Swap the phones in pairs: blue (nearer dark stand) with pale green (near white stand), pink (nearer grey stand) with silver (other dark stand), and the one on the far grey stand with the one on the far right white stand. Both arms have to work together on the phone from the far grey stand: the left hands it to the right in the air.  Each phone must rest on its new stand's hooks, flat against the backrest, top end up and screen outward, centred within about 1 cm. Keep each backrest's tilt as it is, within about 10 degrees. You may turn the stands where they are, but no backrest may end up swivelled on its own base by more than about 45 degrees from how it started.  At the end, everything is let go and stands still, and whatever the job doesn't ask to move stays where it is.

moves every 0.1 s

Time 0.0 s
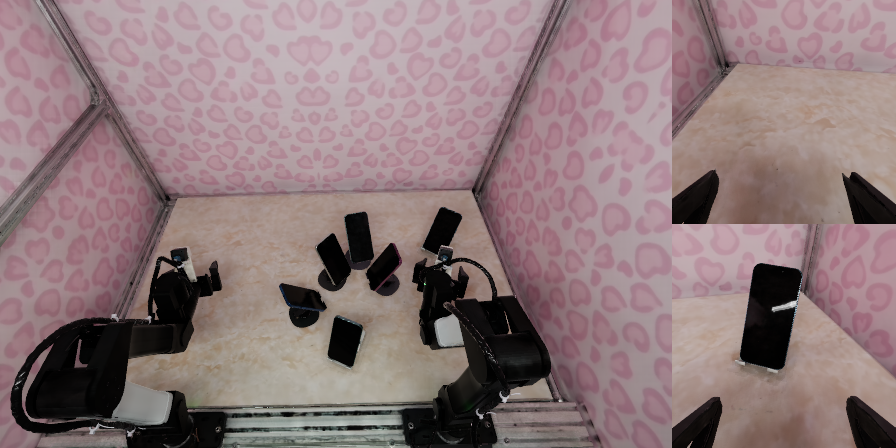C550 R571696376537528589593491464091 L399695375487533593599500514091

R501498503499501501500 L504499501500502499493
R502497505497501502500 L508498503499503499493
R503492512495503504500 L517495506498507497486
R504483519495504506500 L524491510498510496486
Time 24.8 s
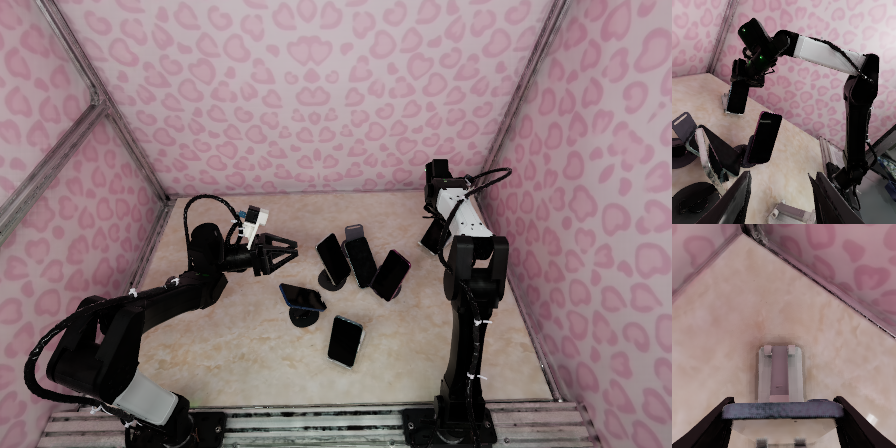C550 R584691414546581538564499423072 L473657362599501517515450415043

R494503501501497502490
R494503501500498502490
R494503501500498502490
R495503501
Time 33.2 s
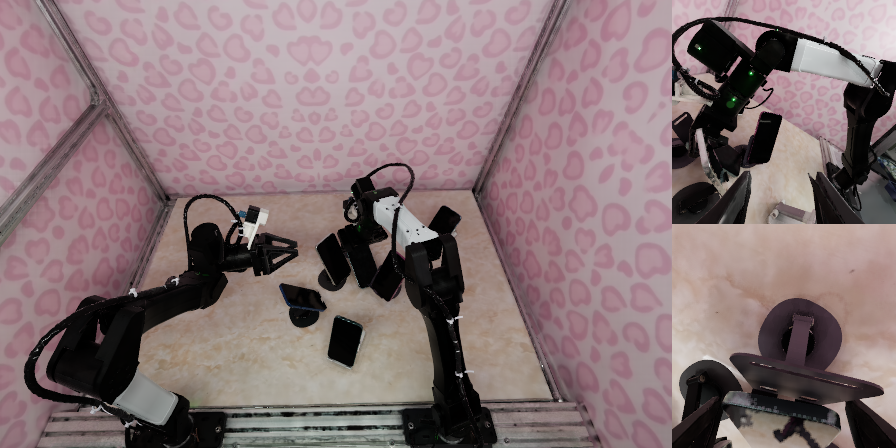C550 R511705398479596516589513543090 L473657362599501517515450415043

hold
hold
hold
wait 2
R501500500500500499493
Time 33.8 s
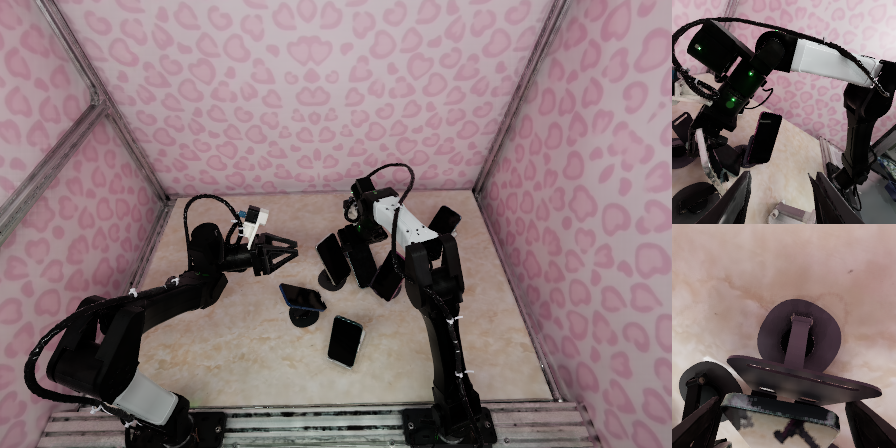C550 R511705398479596516590513543089 L473657362599501517515450415043

R501500500500500499493
R501500500500500500486
R500500500500500500486
R500500500500500500486
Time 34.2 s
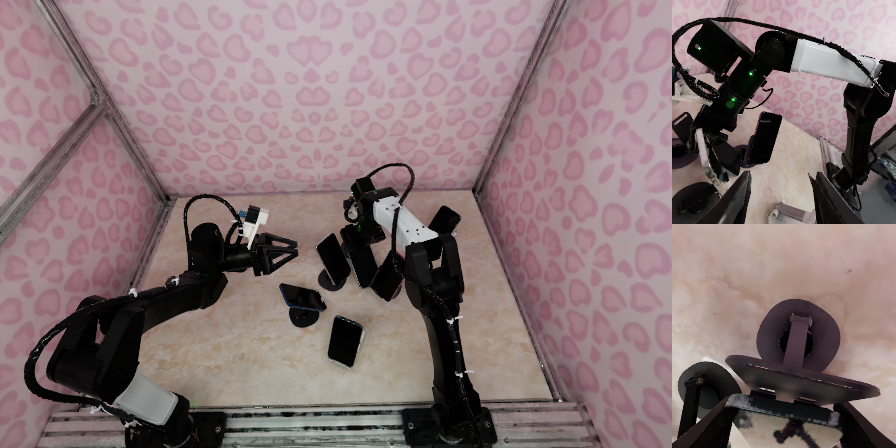C550 R511705398479596516590512542072 L473657362599501517515450415043

R500500500500500500486
R500500500500500500486
R500500500500500500493
R500500500500500500493
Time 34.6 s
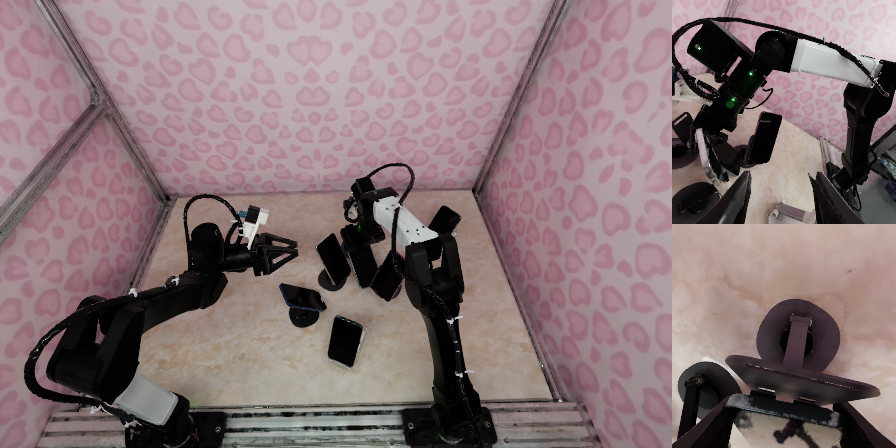C550 R511705398479596516590512542072 L473657362599501517515450415043

R499493503503500501493
R498486506506500502490
R496475510512499504490
R493465515517499506490
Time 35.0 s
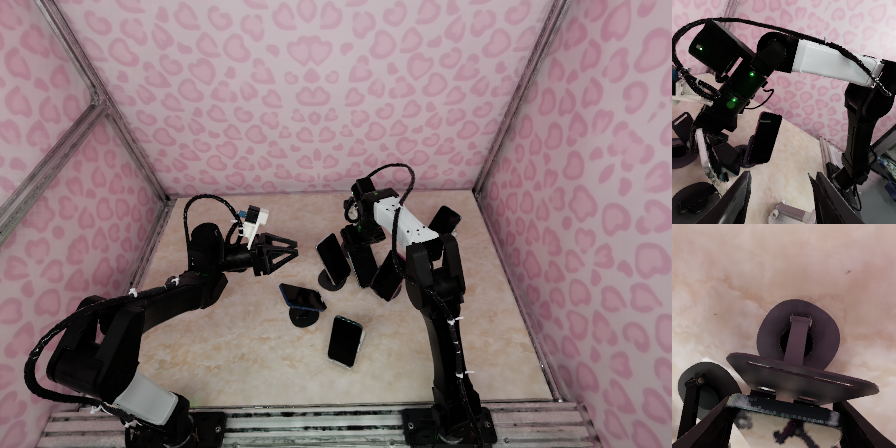C550 R511704398479596518590512543072 L473657362599501517515450415043

R493460516518499507490
R493457516519500507490
R494456514518499507490
R495455511516499507490
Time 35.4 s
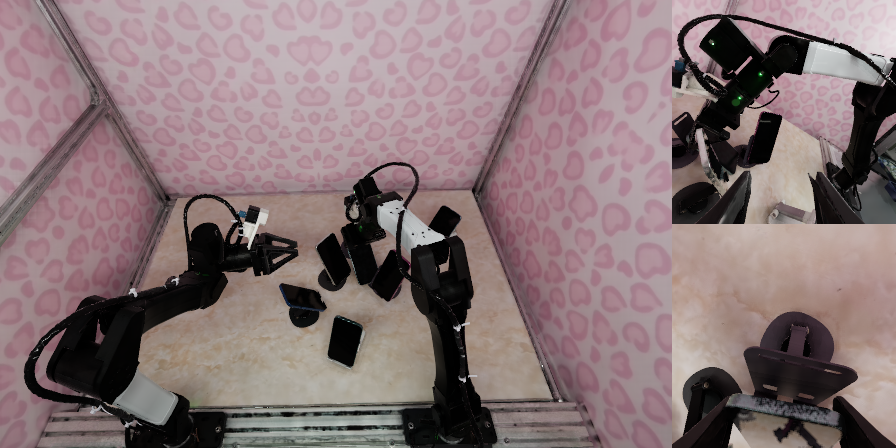C550 R511701399475593527589511544072 L473657362599501517515450415043

R495455512516499507490
R495456511516499507490
R496457510516499507490
R496456510516499507490
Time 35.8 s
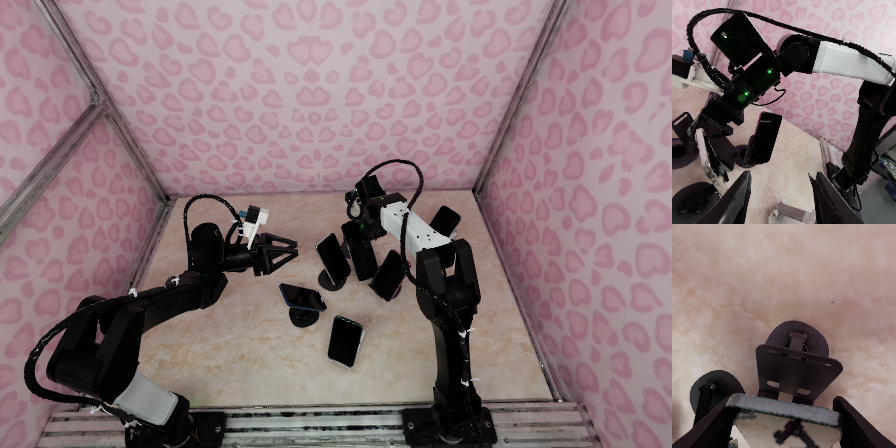C550 R511697400473590534589510545072 L473657362599501517515450415043

R497452510517499507490
R497448508517499507490
R500445505514500506490
R502443504511500505490
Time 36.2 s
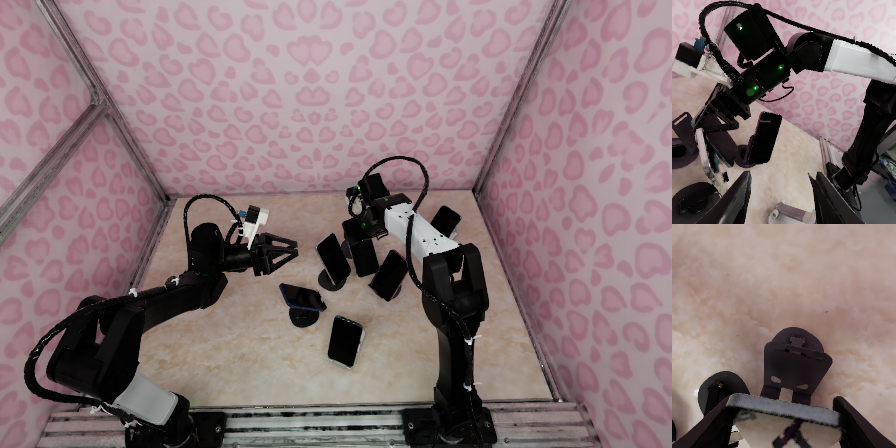C550 R511691400471587540589509545072 L473657362599501517515450415043

R503434505510501505490
R504425506509501505490
R504410507509502506490
R504425505508502506490
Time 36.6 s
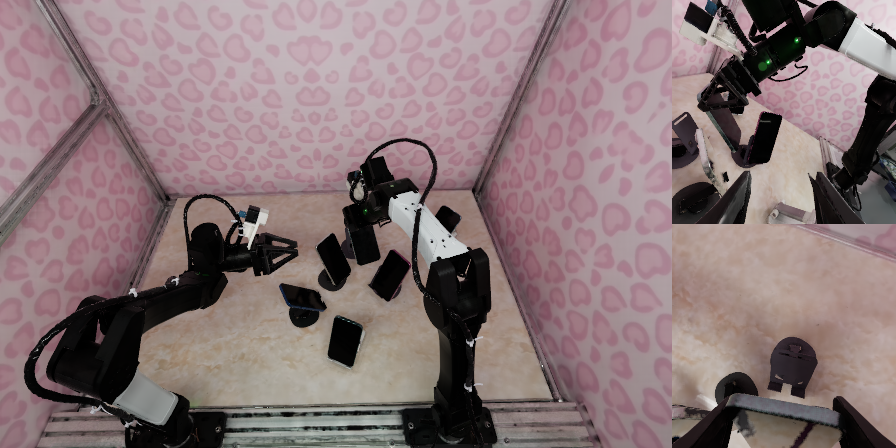C550 R511674402470584545589508545072 L473657362599501517515450415043

R505429501506503506490
R499446491502503506490
R493445486502504508490
R484454482504506510490
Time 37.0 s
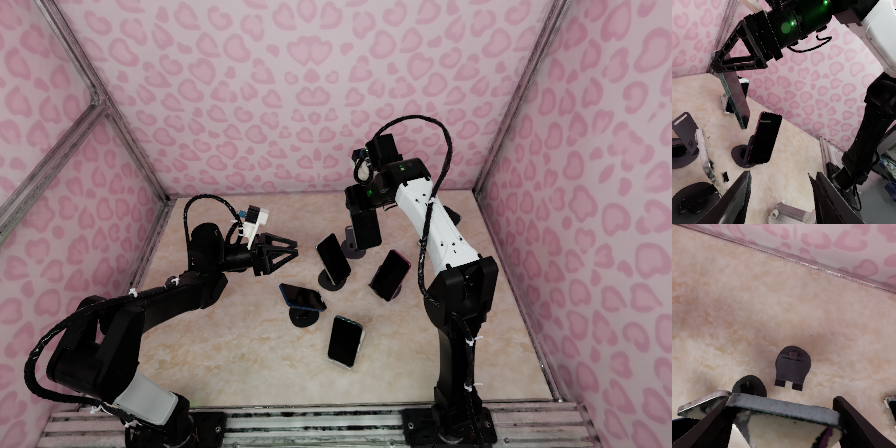C550 R512659401469582548591511541072 L473657362599501517515450415043

R478464476504508511490
R469465471506510513490
R466456472510512515490
R469449480514513516490
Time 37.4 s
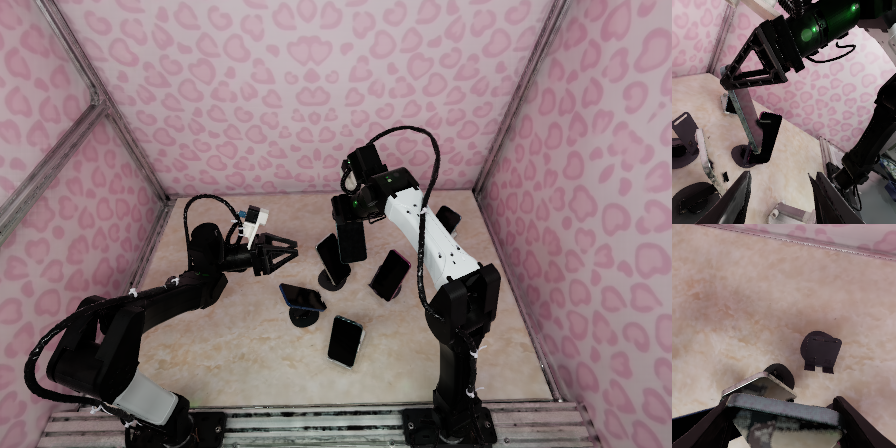C550 R502659390467582546592518534072 L473657362599501517515450415043

R472449485515514516490
R477454490514514515490
R481459492513513514490
R484462495512512513490
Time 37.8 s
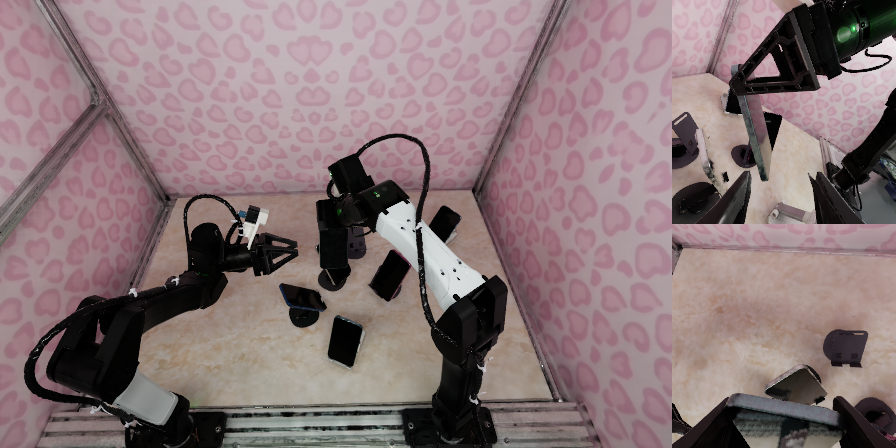C550 R493655383466578553594523526072 L473657362599501517515450415043

R489462498512510511490
R491461500512508511490
R493461500512507510490
R494462499512506510490
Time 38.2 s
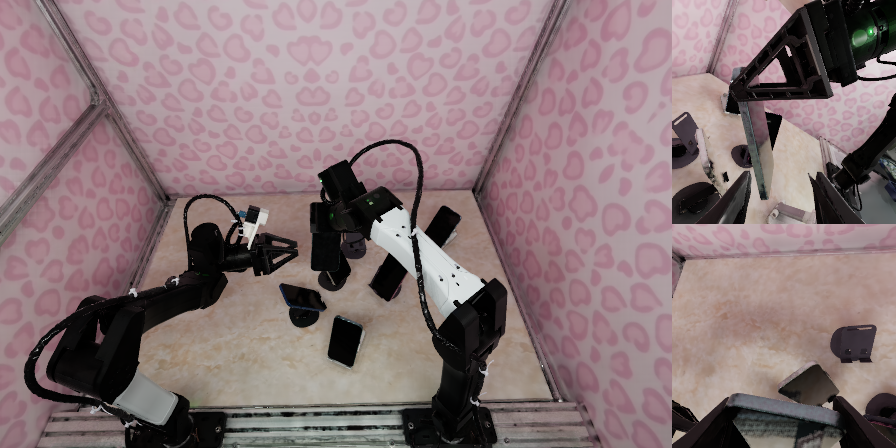C550 R490654381467576556594525521072 L473657362599501517515450415043

R494462499512505510490
R494462499512505510490
R494462500512505509490
R494463501512505509490
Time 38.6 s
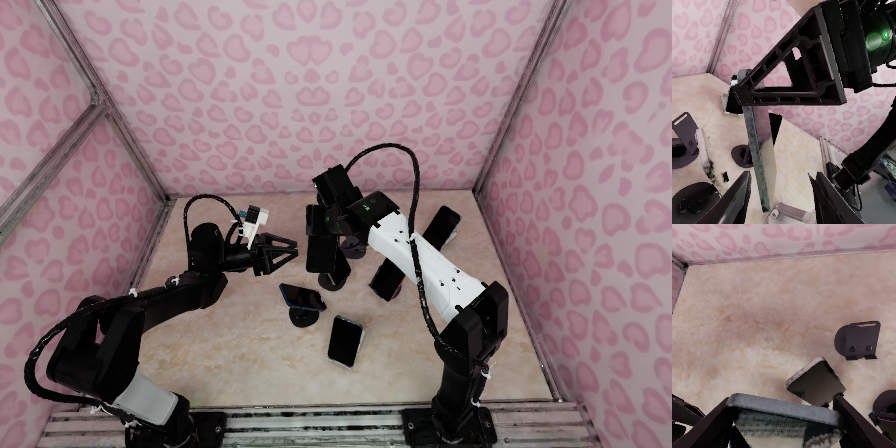C550 R488653379468575558595527518072 L473657362599501517515450415043

R496464502511504509490
R499464504511503508490
R501464505510503508490
R501464505511502508490
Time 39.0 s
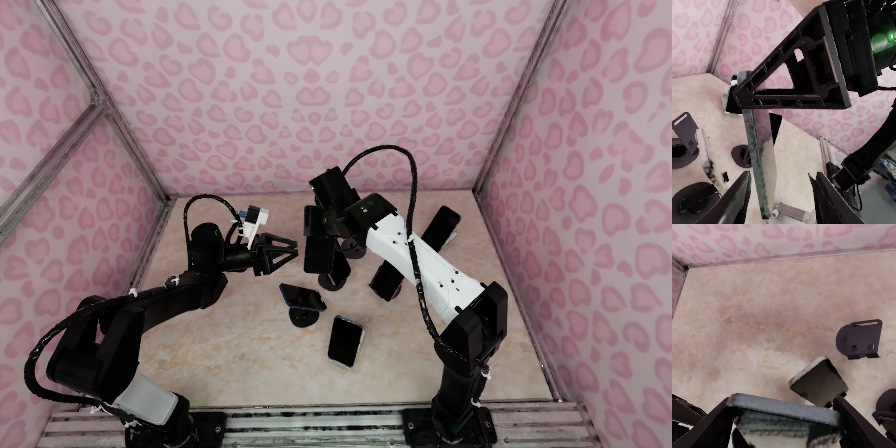C550 R488653379468574559595527517072 L473657362599501517515450415043

R500464504511502508490
R500466504510501507490
R499476504507501505490
R498489504503500503490
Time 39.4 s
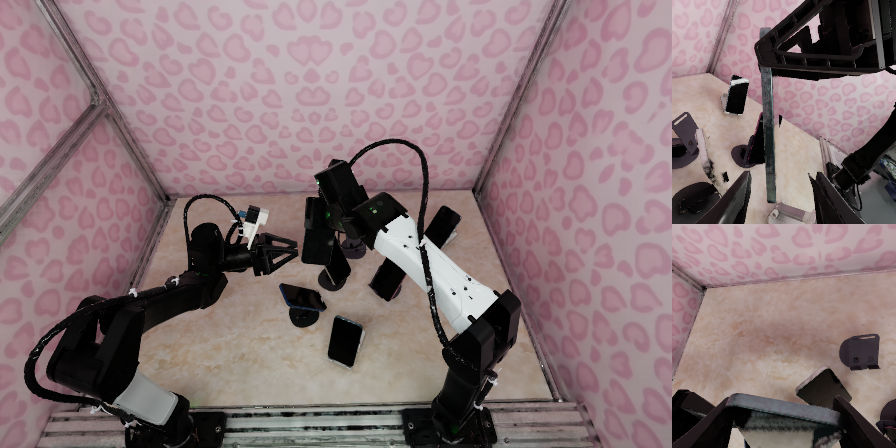C550 R488645379465567565593531518072 L473657362599501517515450415043

R497498504
R498499503
R498500502
R498501502
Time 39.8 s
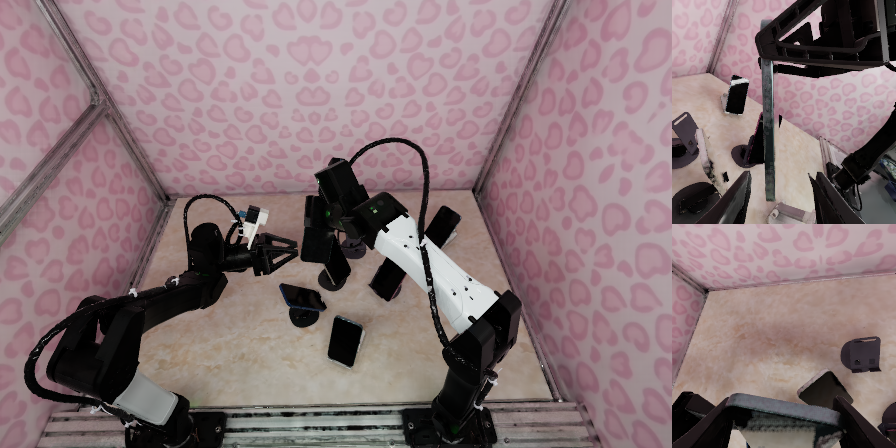C550 R488643380464566566593532519072 L473657362599501517515450415043

R498502501
R498504501
R498504501
R498505500
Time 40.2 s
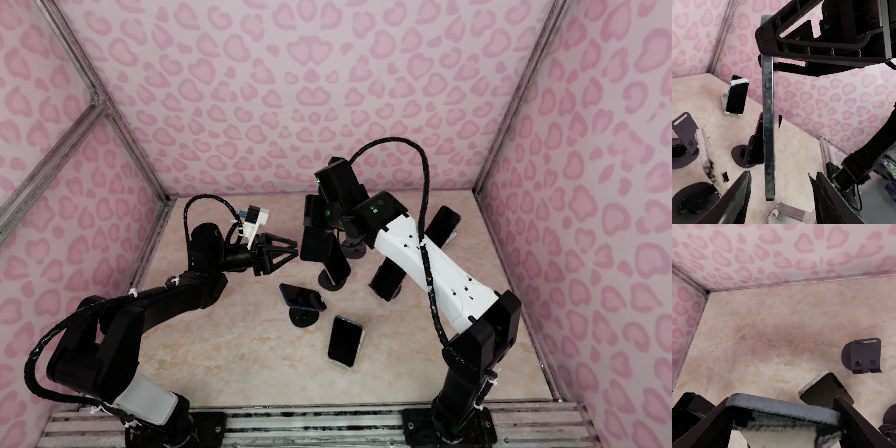C550 R488643380464566566593532519072 L473657362599501517515450415043

R498504500
R498503500
hold
hold
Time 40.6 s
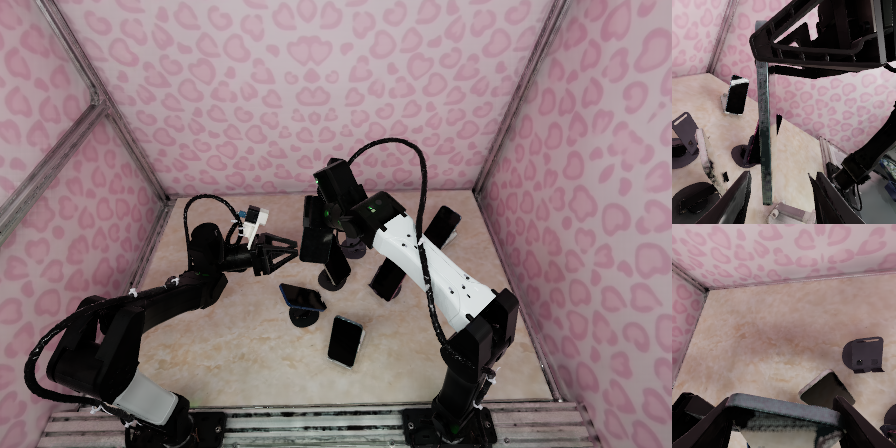C550 R487644380464566565593532519072 L473657362599501517515450415043

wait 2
L502507503499499500500
L503513506499498501500
L509513509499497501500
L513509510501496500500
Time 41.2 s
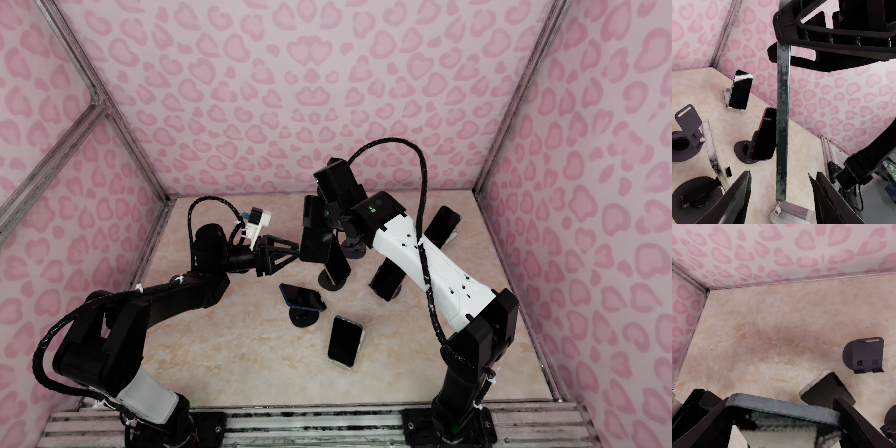C550 R487644380464566565593532519072 L474661364598503518517446417043

L516502509503496500500
L513497509504497499500
L510493509505497499500
L509494507505497499500
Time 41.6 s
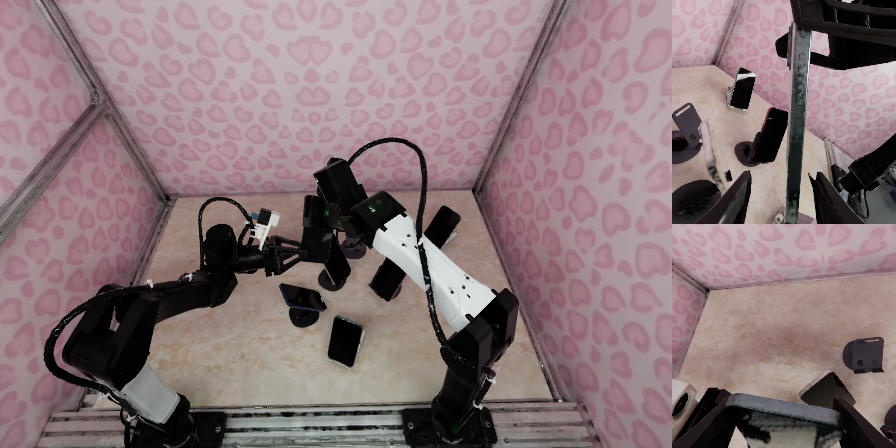C550 R487644380464566565593532519072 L478663365598504519518446418043

L510494505504498499500
L508495504504499499500
L507493502504500499500
L507493499504501499500
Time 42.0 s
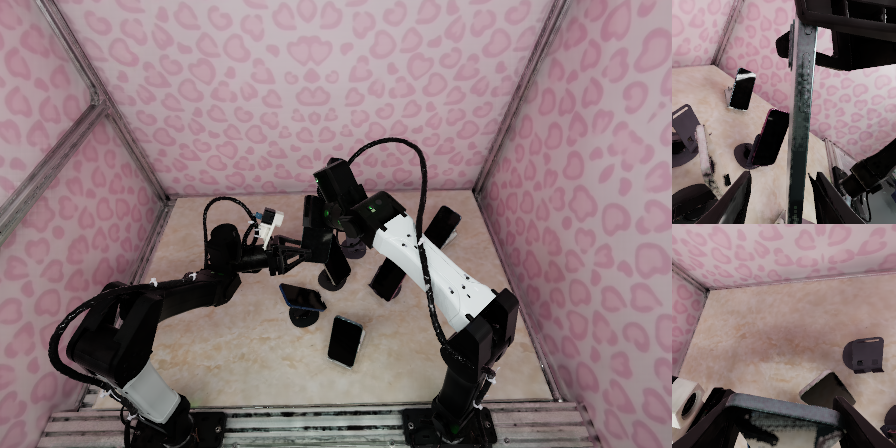C550 R487644380464566565593532519072 L480663365598504519518446418043

L506493498504501499500
L504493499504500499500
L502494501504500499500
L502494501504500499500
L502494502504500499500
L502494501504500499500
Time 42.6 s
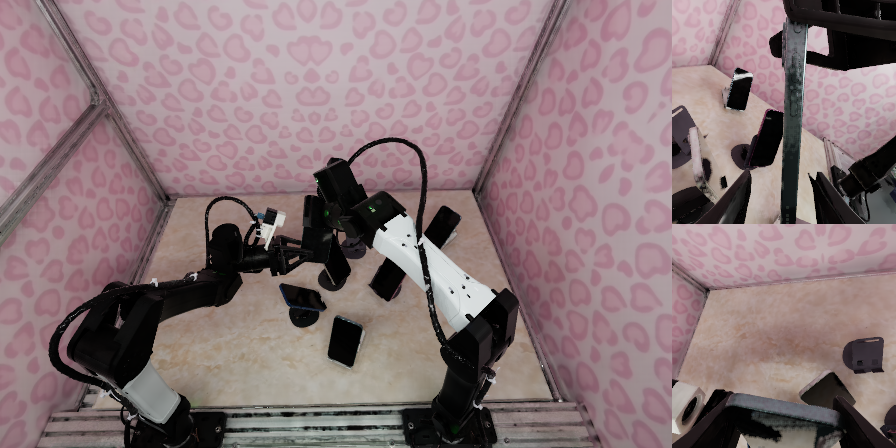C550 R487644380464566565593532519072 L481663365598503518517446417043

L501494501503500499500
L501496500
L501497501
hold
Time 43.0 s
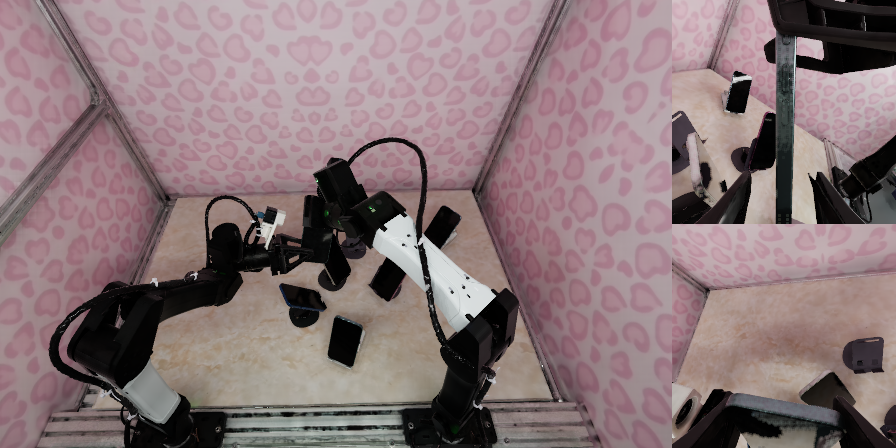C550 R487644380464566565593532519072 L482661365598502518516448416043

hold
hold
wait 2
L499501500500499500493
L499501500500499500493
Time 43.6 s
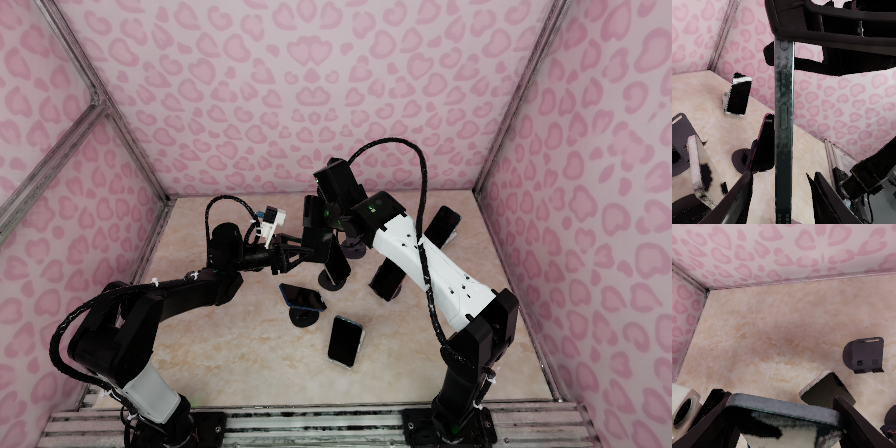C550 R487644380464566565593532519072 L482661365598502518517449416039

L499501500500500500486
L500501499500500500486
L500501499500500500486
L500501499500500500486
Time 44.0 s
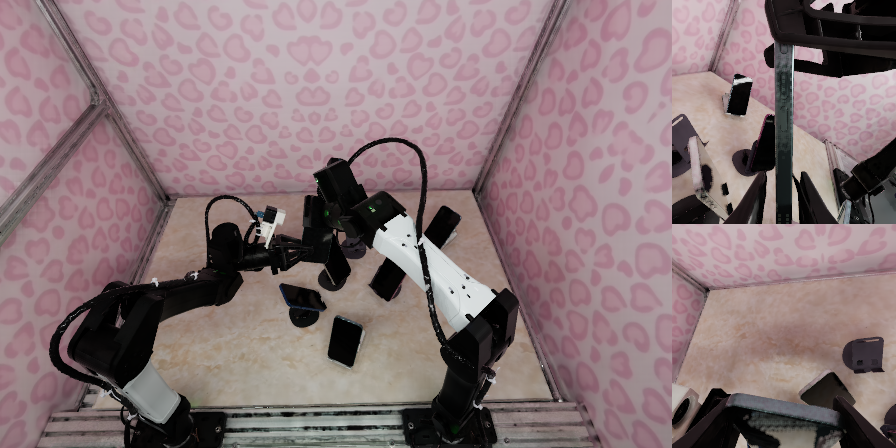C550 R487644380464566565593532519072 L482661365598502519517449416019

L500502499499500500487
L500502499499500500490
L500502499499500500493
L499502499499500500494
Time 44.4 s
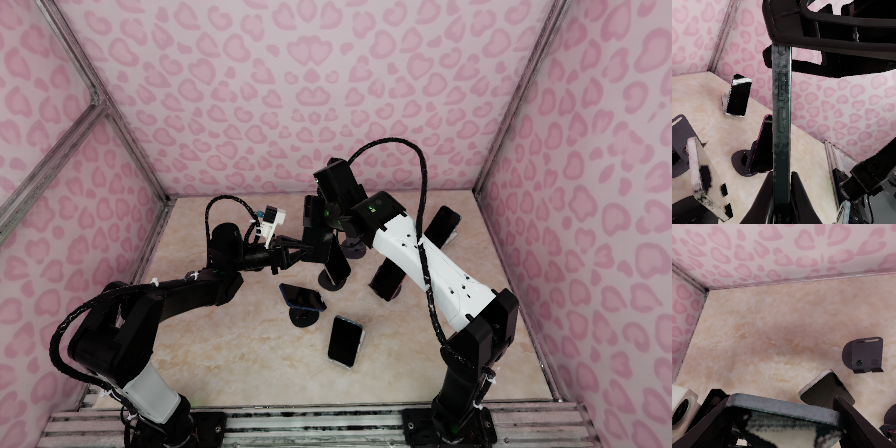C550 R487644380464566565593532519072 L482661365598501518517449416008

L499502500500500500495
L499502500500500500495
L499502500
L499502499
L499502500
L499502500
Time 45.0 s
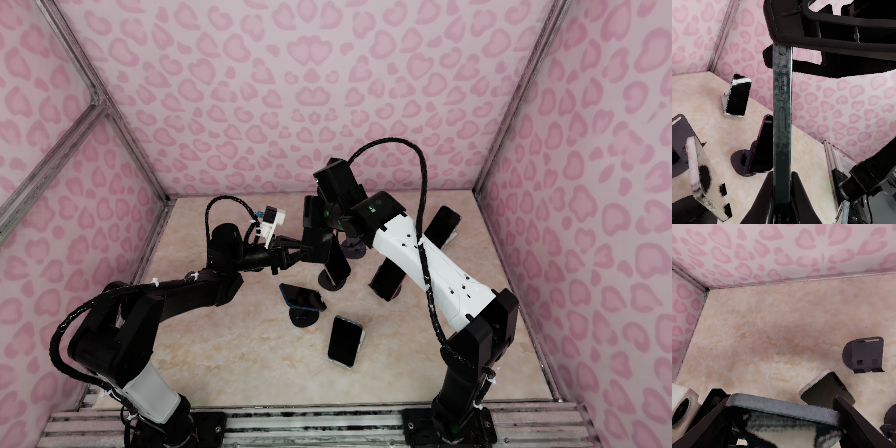C550 R487644380464566565593532519072 L482661365598501518516448416008

L500502500
L500502500
L500502500
L500502500
L500502499
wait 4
R501500500501501500520
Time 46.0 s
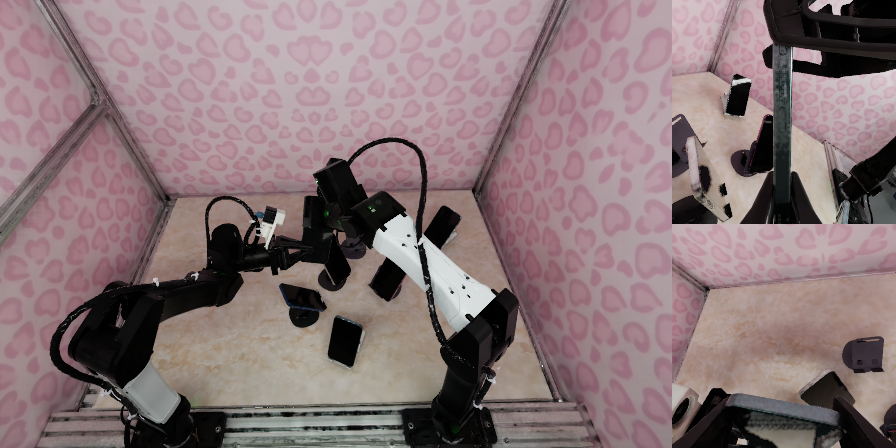C550 R487644380464567565593532519074 L482661365598501519516449416008

R501499500501501500520
R501500500501501500514
R502501500 L501491501
R502502499 L500488501
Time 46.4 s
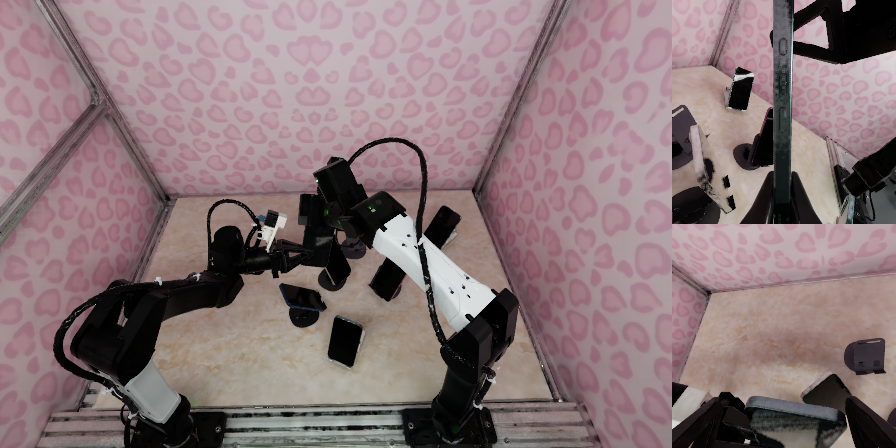C550 R487644380464565566593533518090 L482665365598503518517448417008

R502502499 L500488501
R505499494499499498500 L500488501
R508496489499499497500 L501488501
R511490483499500497500 L501488501
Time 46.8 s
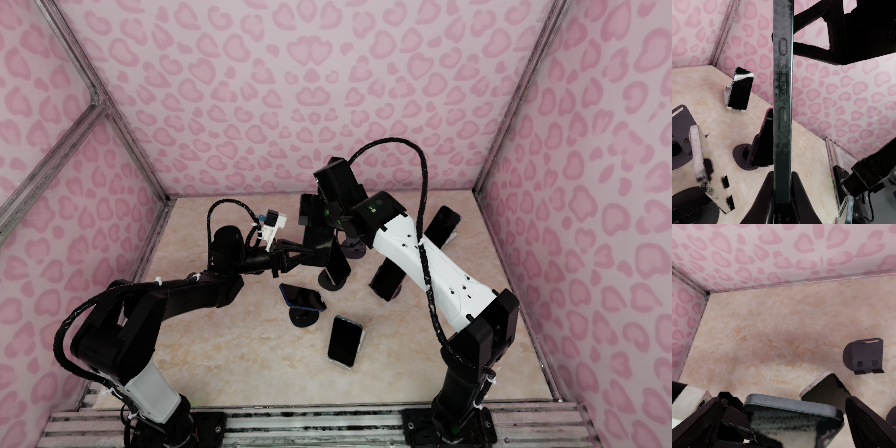C550 R488643380464566566593533518090 L482664365598503518517447417008

R514485478499500497500 L500489501
R519485478498501497500 L500492500
R522486480498502498500 L500494499
R532491484498505497500 L500495499
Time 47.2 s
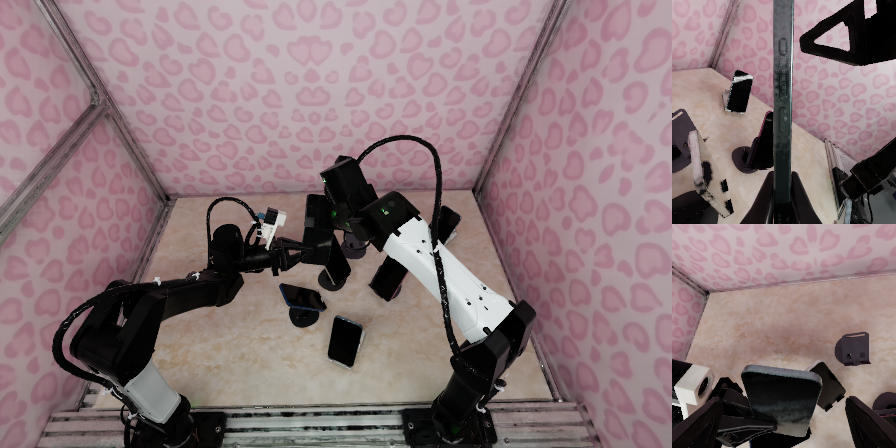C550 R492638375466566567593532517090 L482663365598502518517447417008

R541496486497508497500 L500496499
R536501489496507497500 L500497500
R540508491495509496500
R541512492494510496500
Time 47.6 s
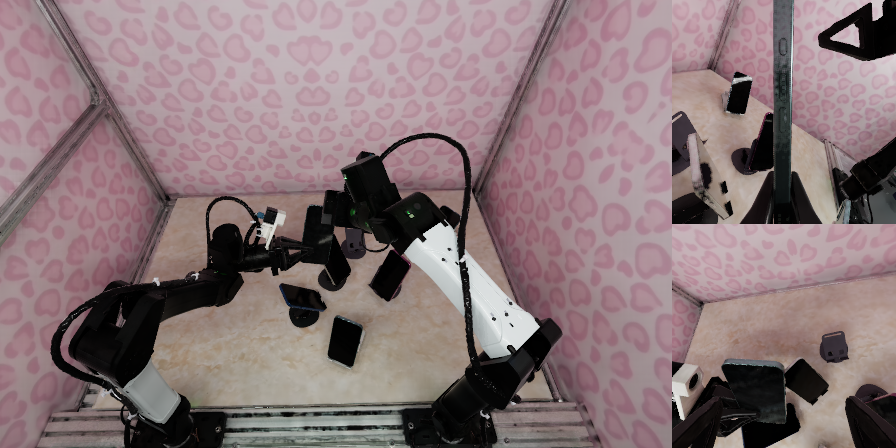C550 R503634373471565570594532510090 L482662365598502518517448416008

R541515493494511496500
R544517497494512496500
R544519501494513495500
R546523504494514494500
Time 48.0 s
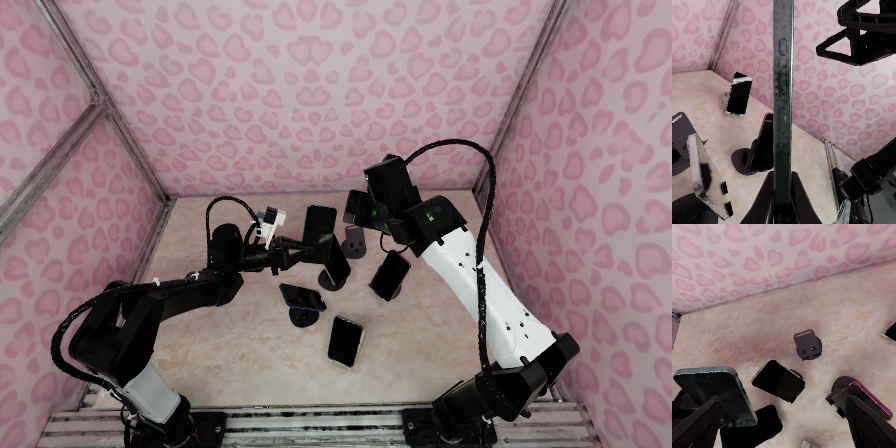C550 R516636373482567572595530497090 L482662365598502519517448416008

R534521502494510495500
R531524505494510495500
R532525508495510495500
R538528513495513495500
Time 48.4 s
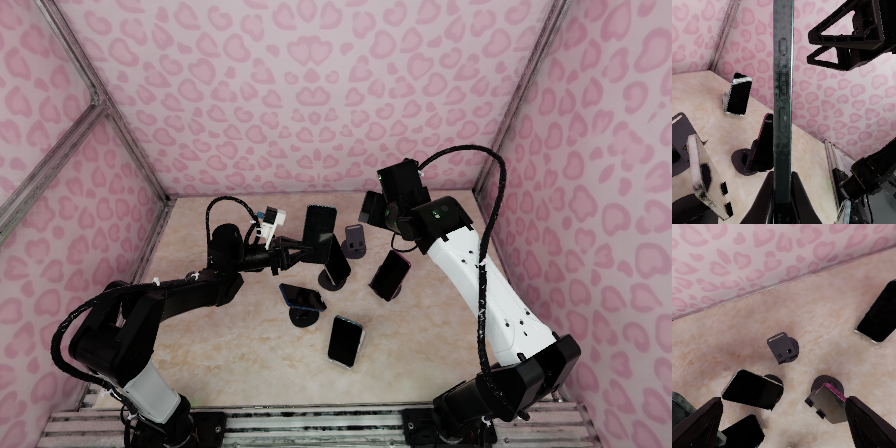C550 R527642376493570571596525485090 L482662365598502519517448416008

R529522510496510496500
R527520513497510496500
R527524516497510496500
R534532520495513495500
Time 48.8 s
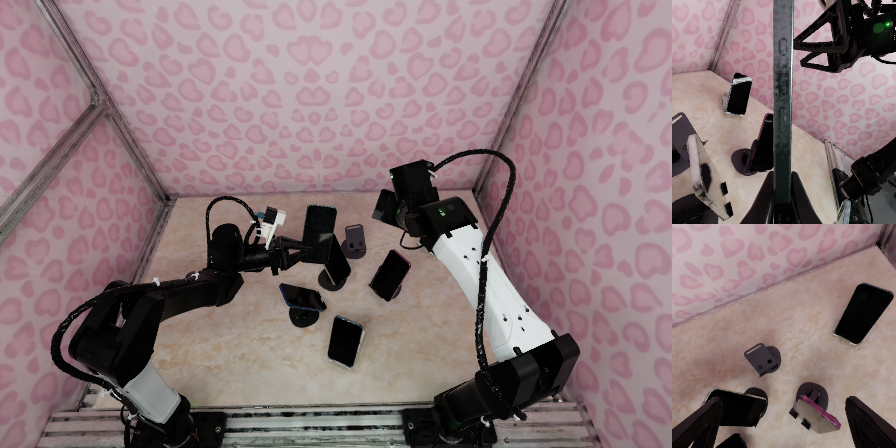C550 R536645380503570571594523474090 L482662365598502519517448416008

R526531517495510496500
R525532518494510496500
R526532518495511496500
R532535522495513496500
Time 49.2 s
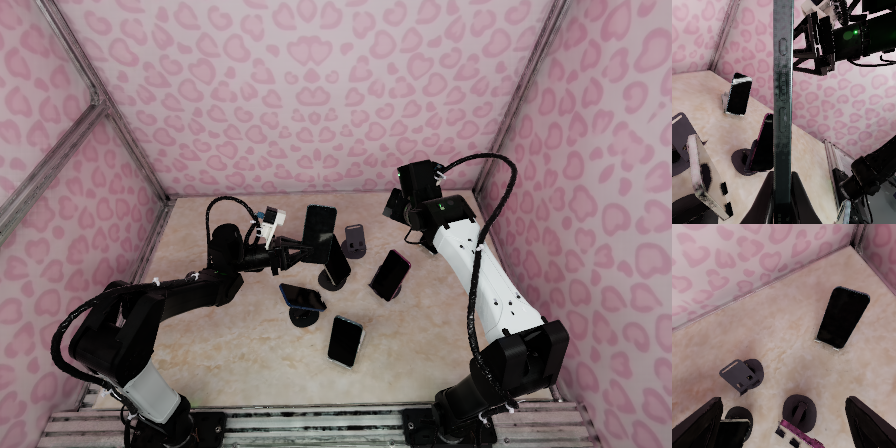C550 R545651385513572569591519463090 L482662365598502519517448416008

R526532516495511496500
R525533517494511496500
R526532518495512496500
R532536522494514495500
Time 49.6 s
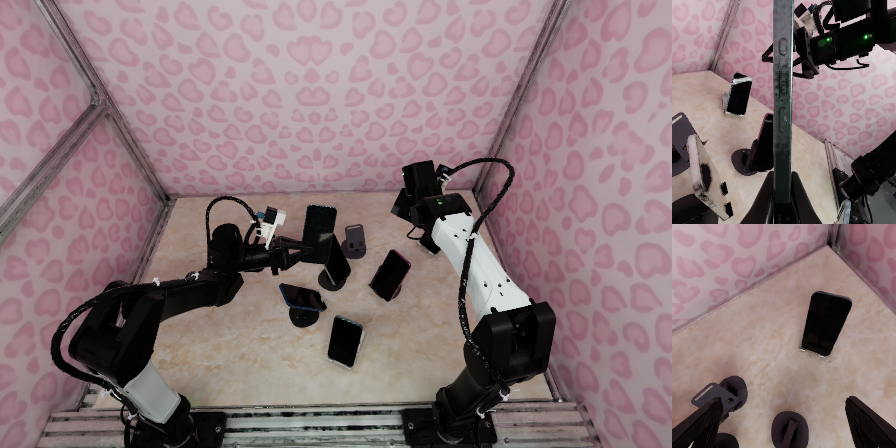C550 R553659391522573564587515453090 L482662365598502519517448416008

R526530517495511496500
R525528517496511496500
R526524519497512496500
R531527524497514495500
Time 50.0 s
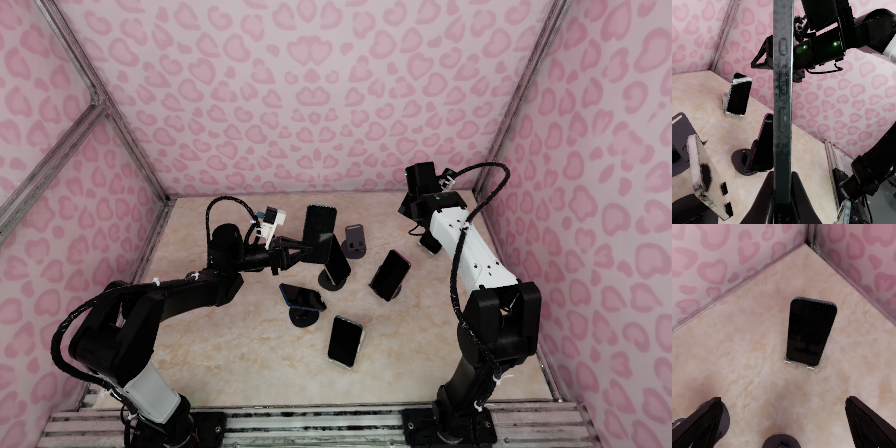C550 R560667397532574559582510443090 L482662365598502519517448416008

R526524519497511496500
R524523517497511496500
R521518515498510496500
R521517516498510496500
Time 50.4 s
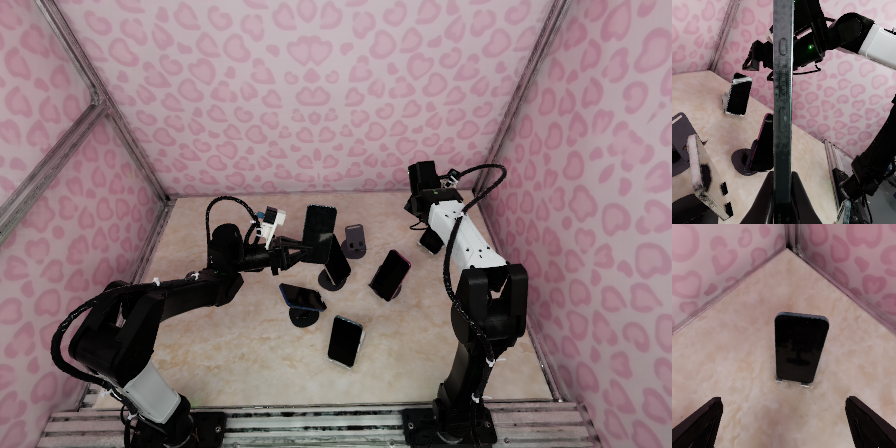C550 R567672403540574555576507435090 L482662365598502519517448416008

R520519514497509497500
R517518509496508497500
R515515507497507497500
R513513505497506497500
